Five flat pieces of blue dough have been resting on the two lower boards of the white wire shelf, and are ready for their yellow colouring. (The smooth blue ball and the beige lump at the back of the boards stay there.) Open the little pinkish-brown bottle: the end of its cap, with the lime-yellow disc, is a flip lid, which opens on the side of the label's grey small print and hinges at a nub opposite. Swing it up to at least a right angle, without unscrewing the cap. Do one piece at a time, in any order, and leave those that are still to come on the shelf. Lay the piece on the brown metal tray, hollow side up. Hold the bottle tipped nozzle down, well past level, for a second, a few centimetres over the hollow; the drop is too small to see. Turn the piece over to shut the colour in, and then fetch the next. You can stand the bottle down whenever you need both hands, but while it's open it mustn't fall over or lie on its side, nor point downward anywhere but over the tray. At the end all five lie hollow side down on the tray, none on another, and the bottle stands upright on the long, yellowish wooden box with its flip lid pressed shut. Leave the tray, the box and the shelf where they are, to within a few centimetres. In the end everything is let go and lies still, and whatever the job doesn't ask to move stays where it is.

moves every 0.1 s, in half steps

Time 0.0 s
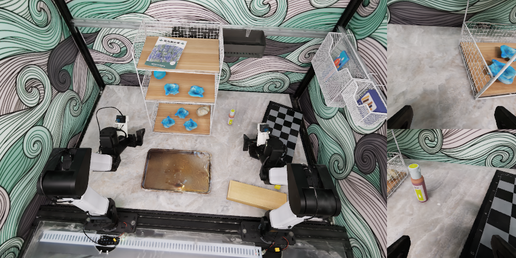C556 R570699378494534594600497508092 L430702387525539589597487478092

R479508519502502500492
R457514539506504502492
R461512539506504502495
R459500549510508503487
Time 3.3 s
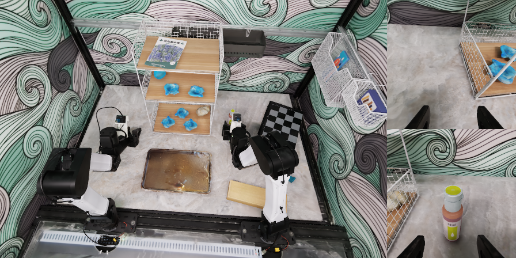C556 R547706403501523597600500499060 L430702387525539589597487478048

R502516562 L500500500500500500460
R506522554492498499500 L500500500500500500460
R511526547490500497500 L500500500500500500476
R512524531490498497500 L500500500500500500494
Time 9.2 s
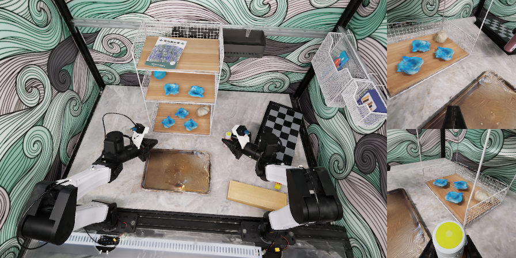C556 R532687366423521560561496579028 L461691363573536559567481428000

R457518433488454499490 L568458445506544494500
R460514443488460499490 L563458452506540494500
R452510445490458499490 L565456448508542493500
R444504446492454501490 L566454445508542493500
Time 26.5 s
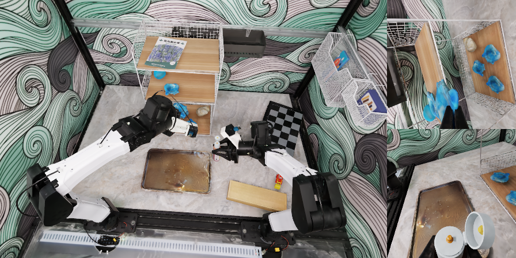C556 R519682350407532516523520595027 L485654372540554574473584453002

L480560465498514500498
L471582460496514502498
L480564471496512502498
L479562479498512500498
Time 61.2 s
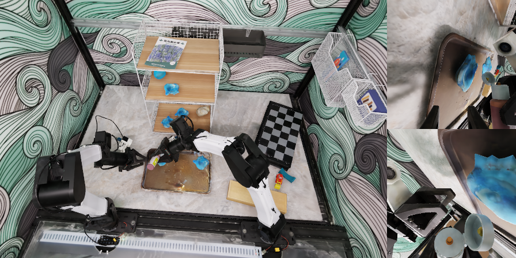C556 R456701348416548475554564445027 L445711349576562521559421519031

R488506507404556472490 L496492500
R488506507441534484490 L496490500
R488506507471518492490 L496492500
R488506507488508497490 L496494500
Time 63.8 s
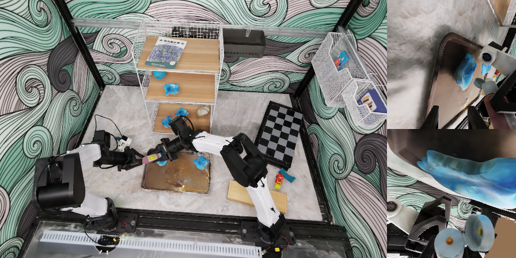C556 R455702349416548475545539420027 L444709349575562520559422520031

R500500500580456523490
R500500500612438533490
R500500500629428537490
R500500500637424539490
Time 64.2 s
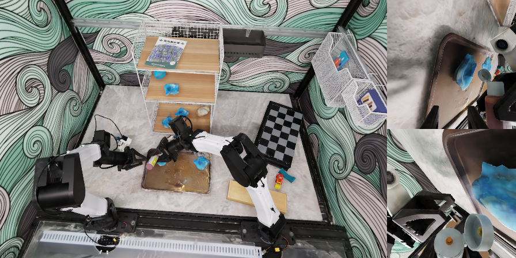C556 R455702349416548475553571454027 L444709349575562520559422519031

R500500500643422540490
R500502500645420542490
R500502498645418542490
R500502498647418542490
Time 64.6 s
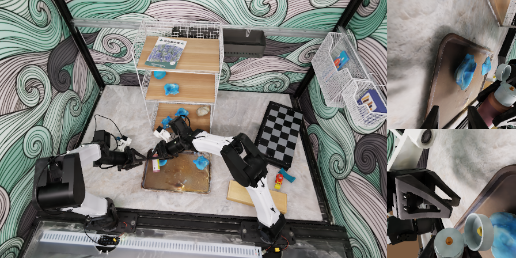C556 R455702349416548476536584540027 L444709349575562520559422519031

R500502498647418542490
R520484493606440531490 L515510511
R539468487565462520490 L530518522
R563452484535482510490 L536526522
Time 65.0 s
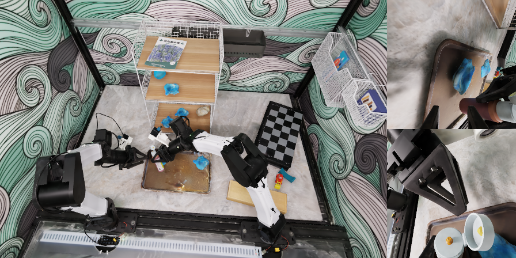C556 R457703348416549475509556582027 L446710351576562521559421517031

R579436483521494509490 L537532516
R577428489515500511490 L527530508496496500500
R580438493515504511490 L524528502494494500500
R584456492517506513490 L522524501494496502500
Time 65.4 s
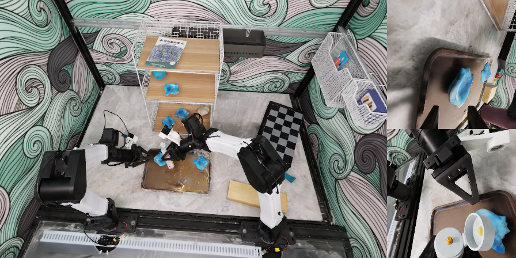C556 R469695347415549482509548587027 L451712354576561522559421516031

R584466494517508513490 L522522499494496502500
R584464500521508517490 L520520499492496503500
R580456505525510518490 L520522497492496501500
R576456503525508518490 L518520495492496501500
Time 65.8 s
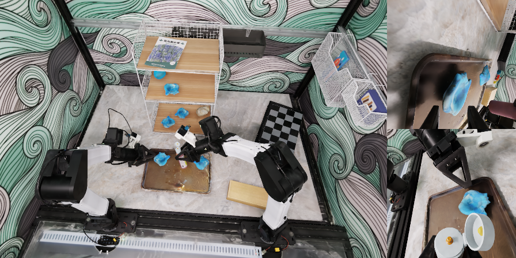C556 R484694348412548492515541590027 L454712355575562523559421516031

R578456501525508518490 L518520493492498501500
R580458501525508520490 L520520493492498501500
R578462499523508518490 L520520493492498503500
R578462497525508518490 L520520495492498503500
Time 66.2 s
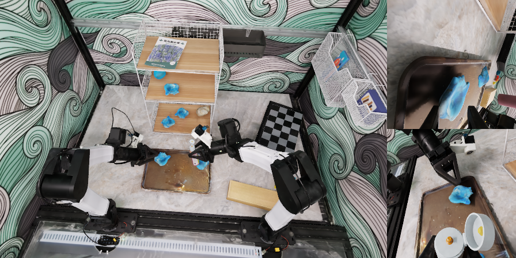C556 R496691350410544503520534592027 L456713356576561523559421516031

R578460497527506518490 L518520493492498503500
R576462495525506518490 L518520493492498503500
R578464495525506518490 L507524491492496503482
R578466493525506518490 L499528490492498503482
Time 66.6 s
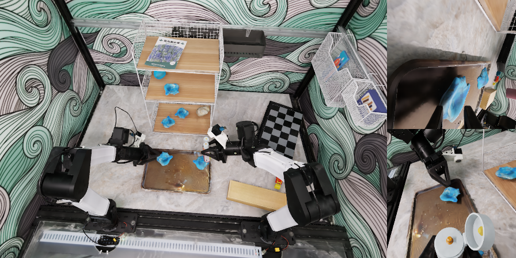C556 R509687352408537516526524594027 L459713357576562523559421516024

R576468491525504516490 L493532488492498503490
R547472487519500513490 L495532486492498503500
R519478483513494509490 L497528486
R501484480507492508490 L497524486494500500486
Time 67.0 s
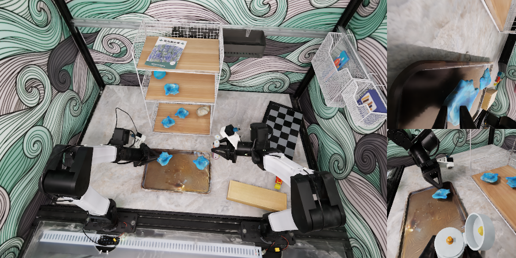C556 R519685353408531524530516594027 L458714357575562522559421517014

R497488480504492506490 L497522486494500500486
R497490480502494506490 L499520486
R497490482502494506490 L499516486
R499492486500496504490 L499516486
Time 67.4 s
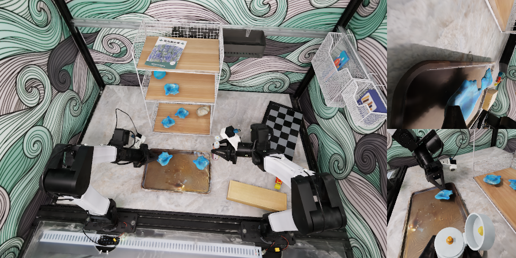C556 R519684352407529522528515595027 L458716356575562522559422518000

R499494492 L499514488
R500498494 L499504492
L500496498
L512472501503500492500
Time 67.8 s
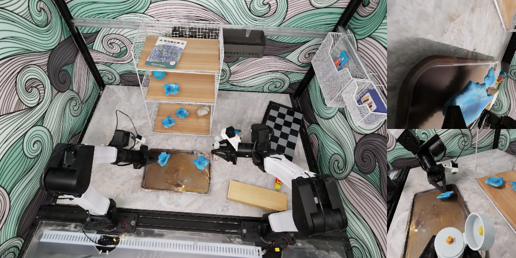C556 R519683351407528521526515595027 L458717355575563521560422519000

L520456505505500484500
L522450505505500482500
L525446508507500480500
L524448506507500480500
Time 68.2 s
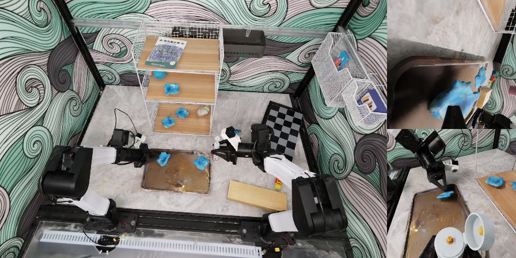C556 R519683351407528521526515595027 L460713356579558523555418519000

L524450504507500480500
L524454502505500482500
L522456503505502484500
L520458503505502486500
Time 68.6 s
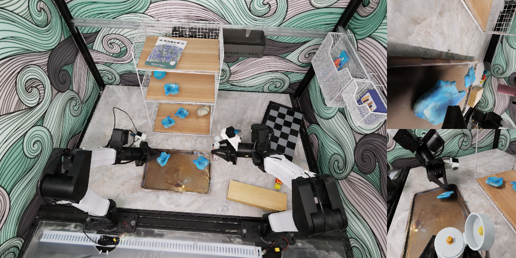C556 R519683351407528521526515595027 L461709357582553524549415518000

L520460501505502486500
L520460501505502486500
L520464501505502488500
L516470501505502490500
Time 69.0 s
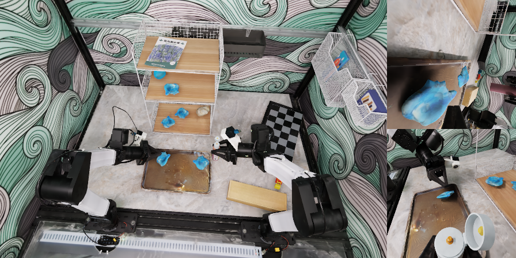C556 R519683351407528521526515595027 L463706357584548525545413517000

L512474499505504492500
L510476497504504494500
L510478497504504494500
L508478499504502496500
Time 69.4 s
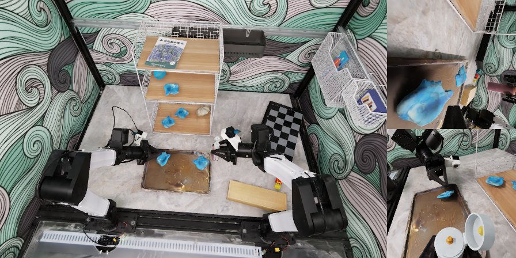C556 R519683351407529521526515595027 L464705357585547525544412517000

L508482499
L506488500
L504494500
hold
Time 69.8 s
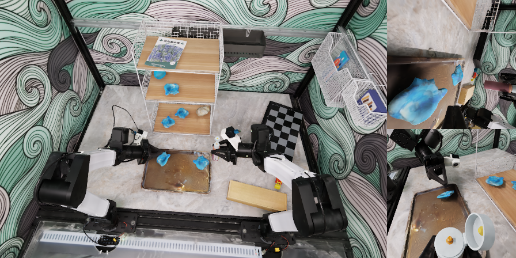C556 R519683351407529521526515595027 L464704357585546525543411516000

hold
L516510499497500516500
L532520496492500531500
L532532498490498537500
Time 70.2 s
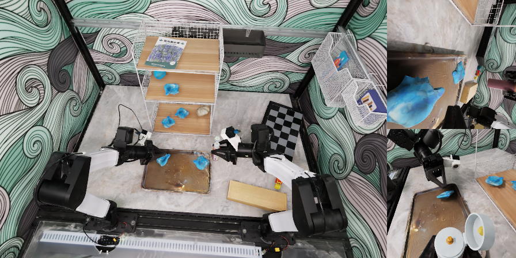C556 R519683351407529522527515595027 L469704355584550521548414514000

L516544505490492537500
L497544508490488529500
L491542509491490523500
L491536511493490515500
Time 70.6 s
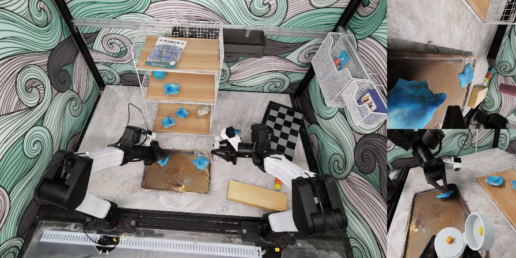C556 R519683351407529522527515595027 L472707355578559521557419516000

L493534509495492512500
L497532508495494508500
L499532508497496508500
L501532508497496508500
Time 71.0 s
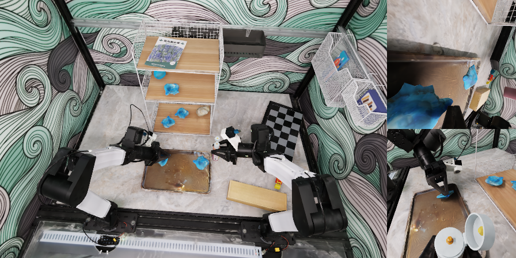C556 R519683351407529522527515595027 L472709355577560521558420518000

L501530508499496508500
L501530508498494506500
L501532508498494506500
L500534506498494506500
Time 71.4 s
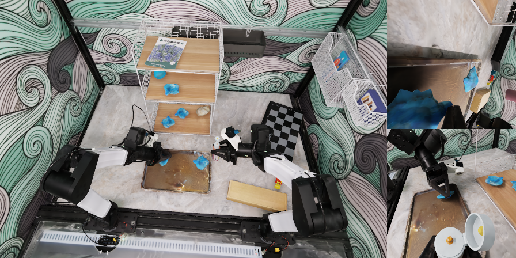C556 R519683351407529522527515595027 L474711356577560521558420517000

L498536504497496508500
L498536504497494508500
L494532504497494508500
L492528503498494506500
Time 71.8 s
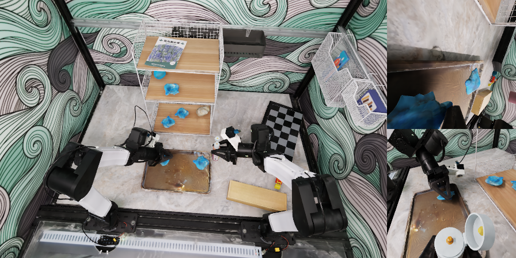C556 R519683351407529522527515595027 L475712356577560521558420518000

L490526503496496506500
L490526501497496508500
L490526501497496508500
L490524501497496508500
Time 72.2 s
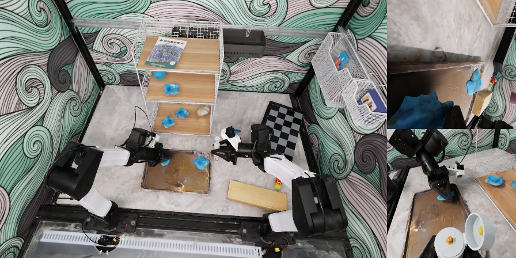C556 R519683351407529522527515595027 L475713356576561521558421518000

L492520501496496506500
L494514500
L496508500
L498504498
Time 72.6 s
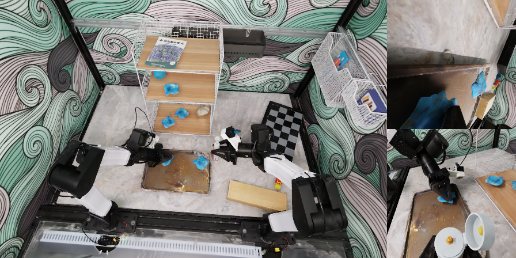C556 R519683351407529522527515595027 L474715356575563521560422520000

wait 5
L500496500
L500492500
L500488500
L500484500
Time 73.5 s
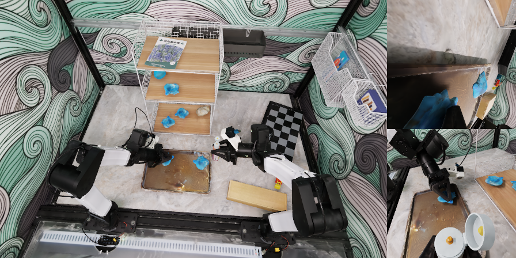C556 R519683351407529522527515595027 L474716356574563521560423520000

L500480500
L500474502
L500468504
L500464506
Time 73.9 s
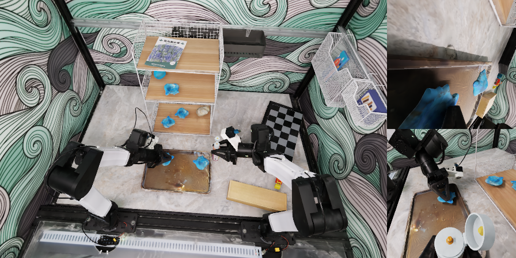C556 R519683351407529522527515595027 L473715355574564520561423521000

L501460508
L499458508
L499456508
L498456506
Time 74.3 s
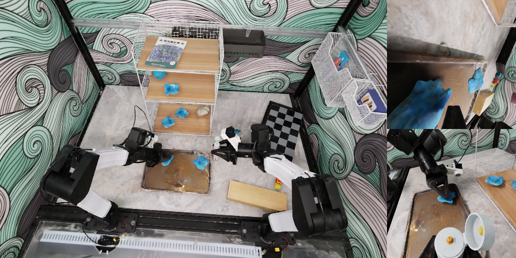C556 R519683351407529522527515595027 L473712355574564520561423521000

L488460503504502498514
L476462498504502498506
L462464495
L457464489504504498500
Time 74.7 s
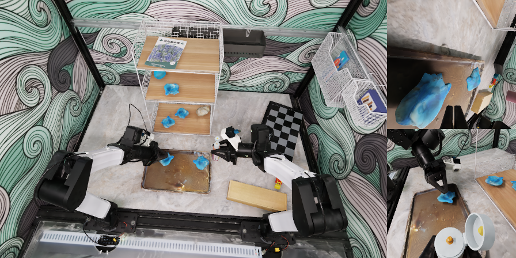C556 R519683351407529522527515595027 L469709355573564523561424522002

L455470481504506496507
L454474477502508496507
L456490475500508496513
L462502472500510496509
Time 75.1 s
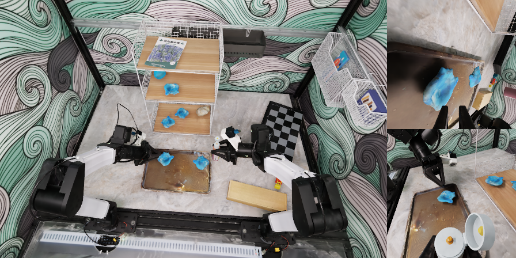C556 R519683351407529522527515595027 L460707355573564524560423522015

L474504476500510496505
L482508477500510496515
L489508481500510496515
L489510483500508494508
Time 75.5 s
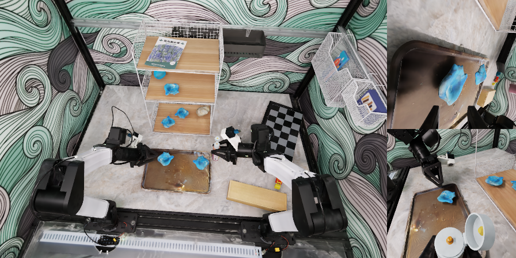C556 R519683351407529522527515595027 L456709353573564523561424520031

L489512485498506494500
L491510487498506494500
L491508489500506494500
L491506489500506494500
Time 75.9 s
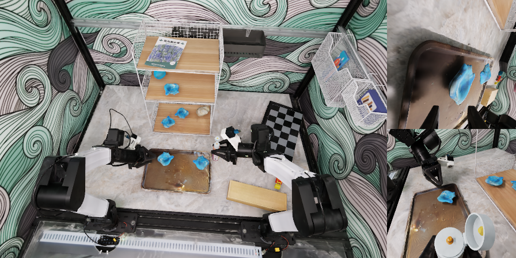C556 R519683351407529522527515595027 L454711352573565523561424520032

L493504488500504494500
L499500490500504494500
L503496490500504494500
L504494494500504494500
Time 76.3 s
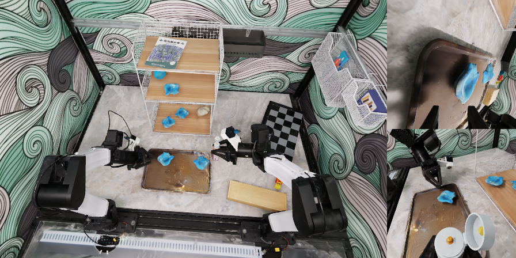C556 R519683351407529522527515595027 L453712352573565522561424520032

L504494496500504494500
L504494496500504494500
L504494496
L504494496
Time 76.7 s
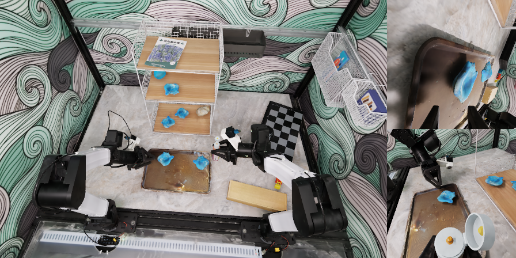C556 R519683351407529522527515595027 L454712351575563522560422519032

L502496498
hold
hold
hold
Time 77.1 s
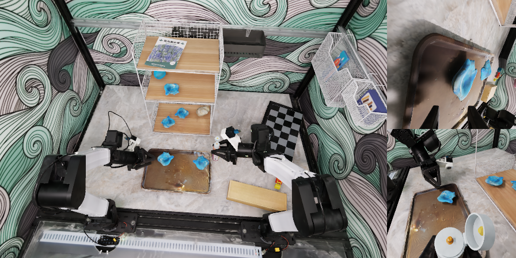C556 R519683351407529522527515595027 L454712351575563521560422520032

hold
L500498504
L507508514502514500500
L516518525502528500500
L526520524502530500500
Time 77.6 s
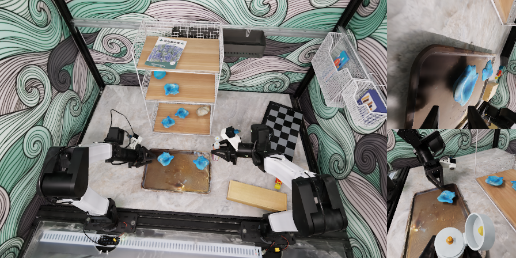C556 R519683351407529522527515595027 L454713353576563517560422518032

L531514514502526500500
L532504496502516500500
L534502494500510500500
L530502496
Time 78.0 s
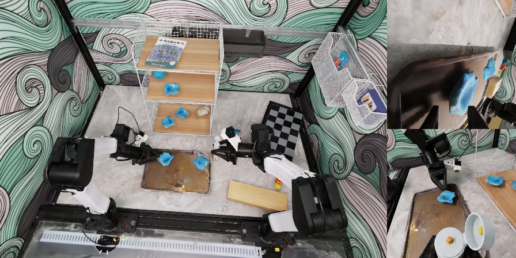C556 R519683351407529522527515595027 L458715355577563509562422511032

L530502502
L528502504
L528504506
L514512505500498502482
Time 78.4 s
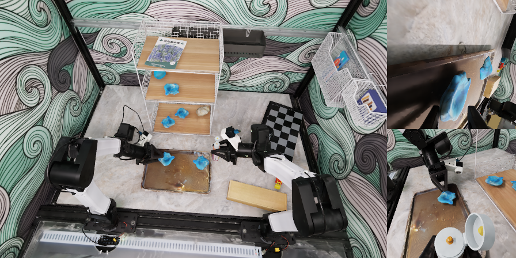C556 R519683351407529522527515595027 L463714355578562508561421509028

L500522502500498502482
L494524502500496502490
L496522498
L498516496500498502486
